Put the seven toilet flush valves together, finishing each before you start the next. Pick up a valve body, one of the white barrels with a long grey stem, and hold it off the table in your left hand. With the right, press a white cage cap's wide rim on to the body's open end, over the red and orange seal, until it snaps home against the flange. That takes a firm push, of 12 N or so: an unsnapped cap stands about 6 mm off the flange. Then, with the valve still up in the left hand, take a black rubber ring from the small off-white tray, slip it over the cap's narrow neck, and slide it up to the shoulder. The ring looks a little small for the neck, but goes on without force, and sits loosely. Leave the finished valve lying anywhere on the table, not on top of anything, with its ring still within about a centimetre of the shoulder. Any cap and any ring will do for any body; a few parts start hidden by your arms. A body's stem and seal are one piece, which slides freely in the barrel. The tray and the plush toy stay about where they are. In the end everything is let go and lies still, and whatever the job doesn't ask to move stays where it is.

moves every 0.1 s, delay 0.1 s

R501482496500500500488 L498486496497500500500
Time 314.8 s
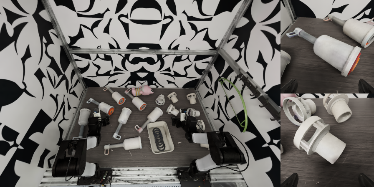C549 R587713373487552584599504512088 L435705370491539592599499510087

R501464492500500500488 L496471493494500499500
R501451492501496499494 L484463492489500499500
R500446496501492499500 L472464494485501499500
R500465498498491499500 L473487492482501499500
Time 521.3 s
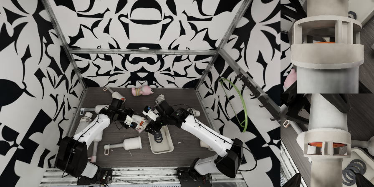C549 R524676334449585515557520580079 L503686349575564517460564434072

R538510481492509490500 L477498515498499496490
R536525486490512487500 L483485503495501490490
R535540490489515485500 L490472490492503485490
R531541493490514486500 L494469486492503484490
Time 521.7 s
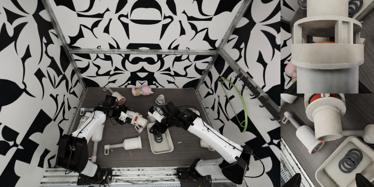C549 R531675331454587516563519575079 L493685356574563521467563430072

R530544495490516485500 L493461484491501482490
R527544498492518485500 L495456479490501481490
R524540498493516487500 L498458479491502482490
R522545500492517486500 L502466482495502486490
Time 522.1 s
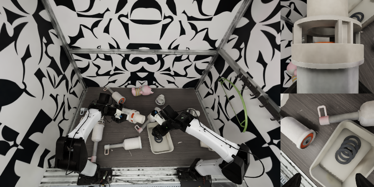C549 R537685330466593515574517565079 L489677355581555519477561424072

R519549502492518485500 L505478484496503490490
R516542501493515487500 L506488486497503493490
R516543500493515487500 L505490488497503494490
R515538499494514488500 L505490490498503494490
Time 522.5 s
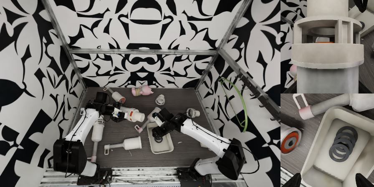C549 R540696331478597513584513552079 L489672353584551518481560423072

R514539498494514488500 L505490490499503495490
R514534496495511489500 L504491492500502496490
R513530494495509490500 L503494494500502497490
R513526494496508491500 L502497496
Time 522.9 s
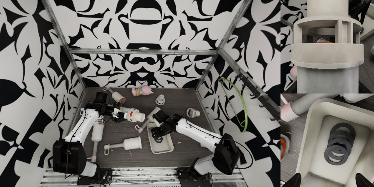C549 R542704333485598512590509542079 L489670352586548516481560422072

R512526494496507491500 L501502498
R513526492495507490500 L500503500
R513524492495506491500 L500504500
R514522492495505491500 L500504501
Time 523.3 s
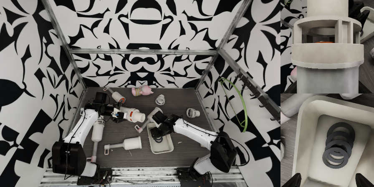C549 R542708333489599511593506537079 L490669351587546515482560422072

R514522492495505491500 L500503501
R514522491495505491500 L500503501
R514520491496504491500 L500503501
R514517490496502492500 L500503501
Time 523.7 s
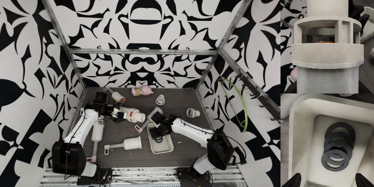C549 R542710334491599510594505533079 L490669351587546515482560422072

R514514490496502493500 L500503501
R515514490496501493500 L500503501
R515514489496501493500 L500503501
R515514489496501493500 L500503501
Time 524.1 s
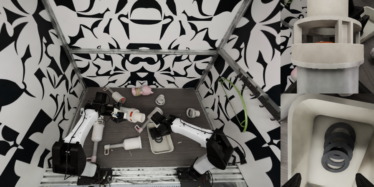C549 R542711334492599511595505532079 L490669351587546515482561423072

R513511491497501493500 L500503501
R509507494497501495500 L500502500
R506503496498500497500
R504501496
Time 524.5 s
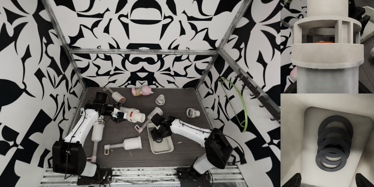C549 R544714332496600508595501531079 L490670351587546515482560422072

R502500497
hold
hold
hold
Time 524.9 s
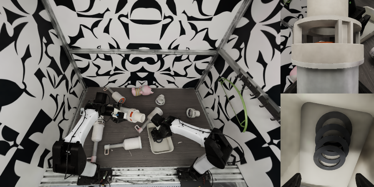C549 R545714331498600507595500531079 L490670351587546515482560422072

hold
R500507501500503500500
R501514501500505500500
R501517501501507500500
R499517503501505501500
R496514506502503502500
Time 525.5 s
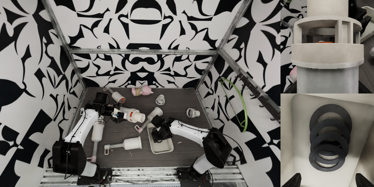C549 R547718330500600505596498528079 L490670351587546515482560422072

R495511507503502503500
R495510507502501502500
R496508506502501502500
R495508507
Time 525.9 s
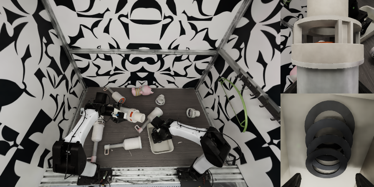C549 R547721330500600506596499526079 L490670351587547515481560422072

R496509506
R496508505
R497506505
R497503505
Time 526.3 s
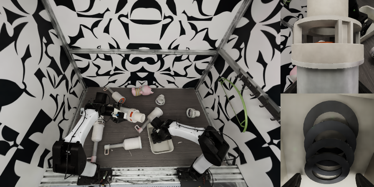C549 R547724330499600506596499526079 L490670351587547515481560422072

R497502505
R497502505
R498502504
R498501504
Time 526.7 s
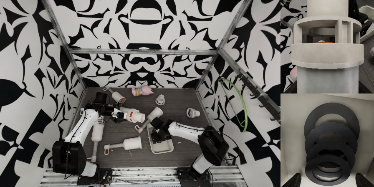C549 R546724330499600507596499526079 L490670351587547515481560422072

R499501503
hold
hold
hold
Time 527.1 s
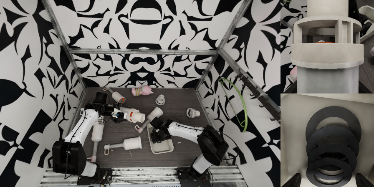C549 R546724331498600507597500526079 L490670351587547515481560422072

hold
R500500500500500500478
R500500500500500500478
R500500500500500500488
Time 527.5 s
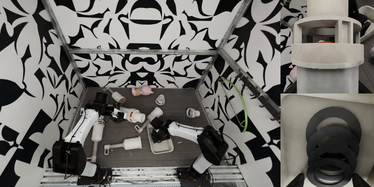C549 R546724331498600508597500526067 L490670351587547515481560422072

R500500499500500500494
R500500499500500500494
R500500500500500500494
R501481500500500500504
R501463500
R497443500505494504500
R494429500511488509500
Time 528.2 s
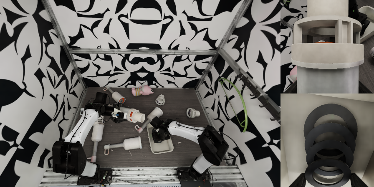C549 R546721331499600506597499526064 L490670351587547515482560422072

R492425497514483511500
R491428494515480511500
R486432494515478510500
R485434494515478510500
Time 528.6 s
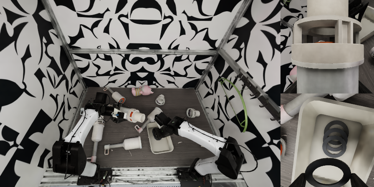C549 R543700331486597520592506538064 L490670351587547515482560422072

R483432494515477511500
R481430494516477512500
R478430493516477512500
R476431492516476513500
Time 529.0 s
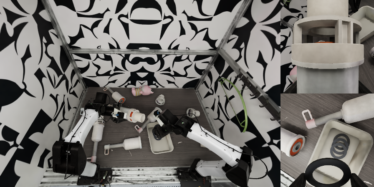C549 R539682331473591531583506555064 L490670351587547515482560422072

R473432493516476513500
R471432493516476513500
R464435496517476514500
R458439500517476514500
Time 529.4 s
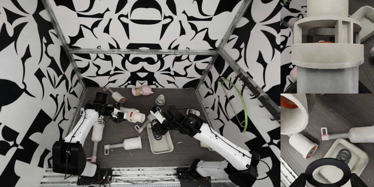C549 R531664331457582537570505571064 L490670351587547515482560422072

R462459503513481511500
R467474505510485509500
R475484504507489508500
R479484503506491508500
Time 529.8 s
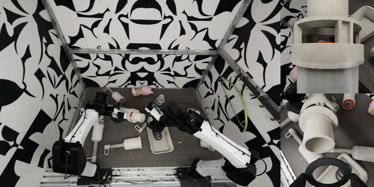C549 R523656332447576537559502581064 L490670351587547515482560422072

R480483503506493508500
R481485503506493507500
R481486503505494507500
R483486502505494507500
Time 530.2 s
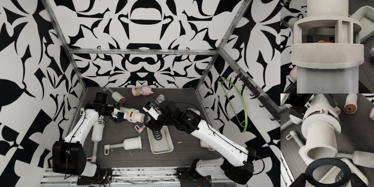C549 R520656334444574537556501583064 L490670351587547515482560422072

R485485500505494507500
R487485498504494506500
R489486498504495506500
R490487497503495505500
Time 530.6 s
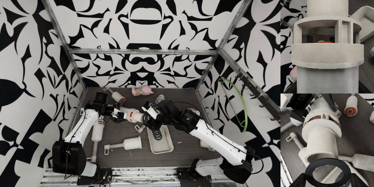C549 R518656335443573537555501583064 L490670351587547515482560422072

R490487497503495505500
R492488497503496505500
R494489499502497504500
R497491500502499503500
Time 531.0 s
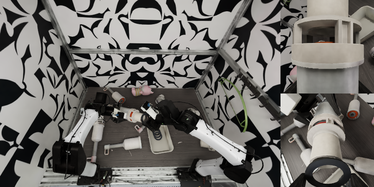C549 R516655334440571536552501585064 L490670351587547515482560422072

R499493500
R500494500
R501495500
R501496500
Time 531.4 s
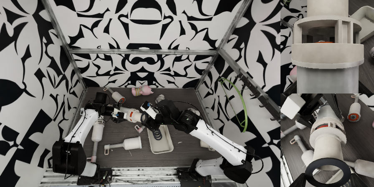C549 R515654334438570536551501586064 L490670351587547515482560422072

R502498500
R502498500
R502499500
R502499500
R502499500
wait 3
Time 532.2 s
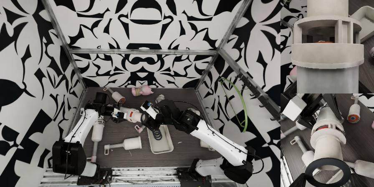C549 R515653334438569537551501586064 L490670351587547515482560422072

hold
hold
R500502500500500499490 L503499499
L506497497
L507496495
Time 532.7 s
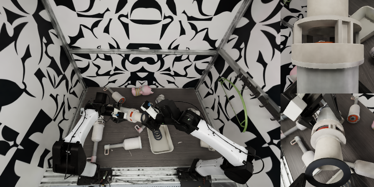C549 R516652334438569537551501586064 L490670351587547515482560422072

L508496495
L507497497
L506498498
R500505500498500501490 L503500500
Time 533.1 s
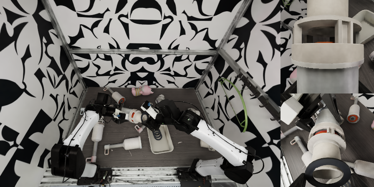C549 R516652334438569537551501586064 L493668349588546514481560422072

R501509499496501502490
R501511499492503504490 L500501502
R500513499489505506490
R499510499487506510490
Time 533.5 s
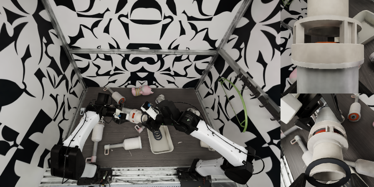C549 R516654333438570536552503585064 L493668348587547515482560422072

R499509500487507513490
R497507501490508517490 L501498501
R495505501493508520490 L501498501
R494503502496509522490 L501497500
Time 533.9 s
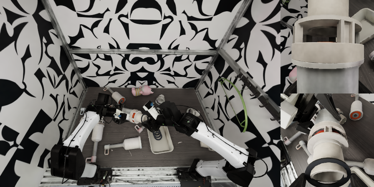C549 R516656334432564535557516580064 L493669349586548516481559422072

R492501503498509523490 L501497500
R490500505500508521490 L501497500
R488500507502507519490 L501497500
R485500509501505513490 L501497500
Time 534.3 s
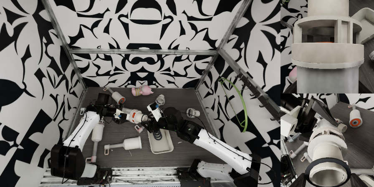C549 R515657334424549542560528575064 L493669349586548516481560422072

R484501509501503508490 L501497499
R487501508500502505490 L501498499
R487505508
R488506507
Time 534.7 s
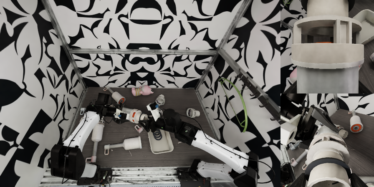C549 R512656336422543545560531574064 L493668349587546515482560422072

R488506507
R490506507
R490506507
R490506506
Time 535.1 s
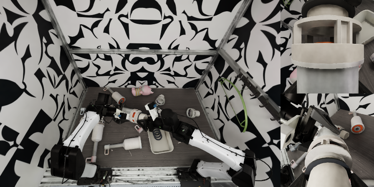C549 R509657337422542545560532574064 L493668349587546515482560422072

R490506506
R492505505
R494503504
R495502504
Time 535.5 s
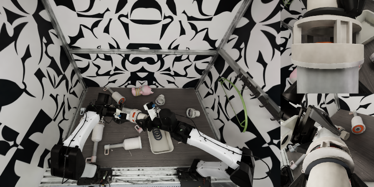C549 R508659338421542545560532574064 L493668349587546515482560422072

R496502504
R496503504
R496502503
R496502503
R497501502
R498500502
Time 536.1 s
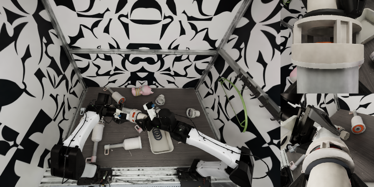C549 R507659339422542546560532573064 L493669349587547516482560422072

L501498499
L502498498
L502498498
L502499498
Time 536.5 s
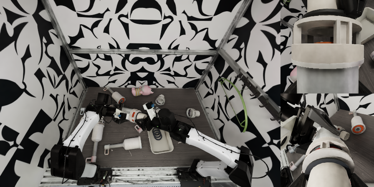C549 R507659339422542546560532573064 L493669349586548517482560422072

L502499498
R499500501500500500517 L502499498
R499500500500500500517 L502499498
R500500500500500500512 L502499499
R502499499 L500499500
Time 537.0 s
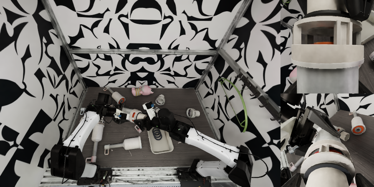C549 R506659340421541546560532573079 L493669349587547516481560422072

R502499499
R502500499
R514494492
R526488484
R533485479
R541488476497505498500 L489508510499496501490
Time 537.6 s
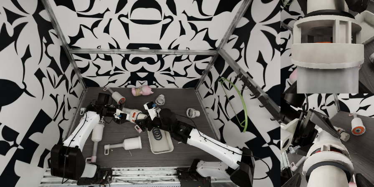C549 R509655338421539546559532574079 L494668348588546514481560422072

R544499478493512495500 L480516519497493503490
R534513485492511493500 L482516518497493503490
R535521489490517492500 L495524524494489504490
R538524492489521491500 L509529527491485506490
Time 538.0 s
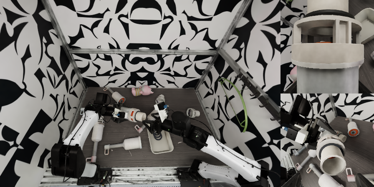C549 R519647332423537552563535569079 L491669351587546517485559421072

R545526492488526491500 L517535533488479508490
R551524495488529492500 L520542538485475509490
R554525498488531492500 L517544544485471510490
R555526499489532492500 L513542548486468510490
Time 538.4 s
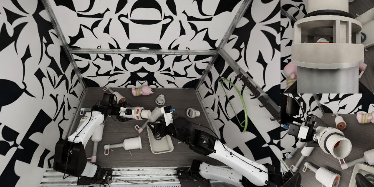C549 R528650329436545562577538552079 L499674356583551521492550414072

R555526499489532492500 L511541550487467510490
R556523499490532492500 L509537552488467510490
R557521500491533493500 L508533555490468510490
R557518500492533493500 L506529556492468510490
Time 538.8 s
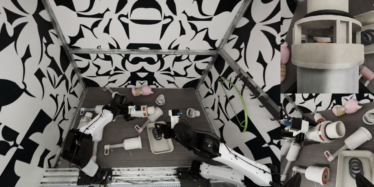C549 R541656329457555572589538525079 L507686364572563528508533406072

R558518499492532493500 L503529556492468510490
R558519498492532493500 L501531554492468510490
R557521498492532492500 L497534553491469511490
R557523498491532492500 L493538550490469511490
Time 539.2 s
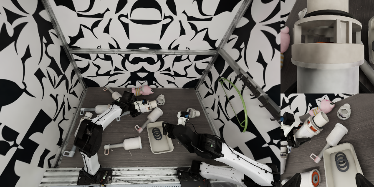C549 R553660328479562576593538495079 L512693377560571536528523407072

R557522498492531491500 L488541547489469512490
R558520497492532491500 L484543543489469512490
R558519496492531491500 L479546538489470512490
R557519495492531491500 L476549533489470513490
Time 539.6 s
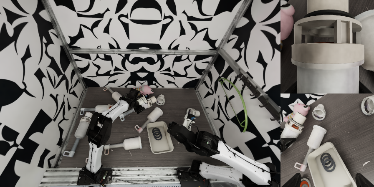C549 R565667329502569572588533466079 L514702389547579539548514413072

R557519495492530491500 L477548523492477511490
R555519493492529490500 L479545515496483510490
R554521492491529490500 L481537509499489509490
R553523490490528489500 L484532509502492508490
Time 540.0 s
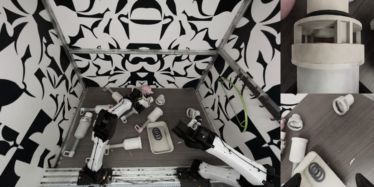C549 R577672330523574563574529439079 L512713393536586537561508421072

R553525489488528489500 L486527510503494507490
R552527487487527489500 L487525510503494507490
R550527485486526490500 L487521510503495507490
R547527483486525491500 L487519510503495507490
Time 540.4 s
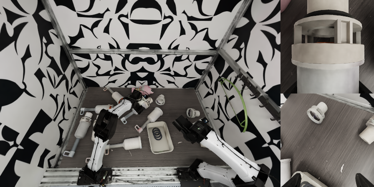C549 R590678331543577548553522418079 L511715393535586537563508423072

R545527483486525492500 L486520510503495507490
R543527483485525493500 L487519509503495507490
R541528482485525493500 L488518507502496507490
R539528482486525494500 L490512505502497506490
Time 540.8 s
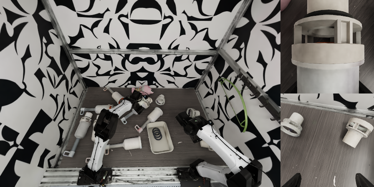C549 R602685330556578527528513405079 L511718394533586539564510424072

R537528481486525494500 L493504505502498504490
R536528481486525495500 L495503502501499503490
R525519482488517496500 L497503499
R521518481488515496500 L498503498
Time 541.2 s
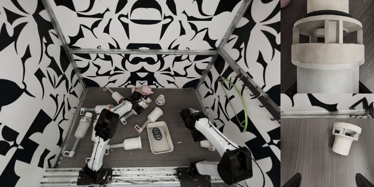C549 R613693330562578505502504400079 L509719396529586541565514425072

R519516480489514496500 L499503498
R521518478487516496500 L499503497
R516513478488512497500 L499503497
R512510478489509497500 L499503497
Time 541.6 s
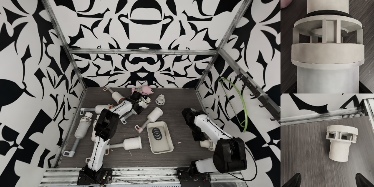C549 R617699329563578492487500401079 L509719396529586542565514426072

R510508479490508497500 L499502498
R510509478489508497500 L499502498
R510509477488508498500 L499502498
R509508477488507498500 L499502498
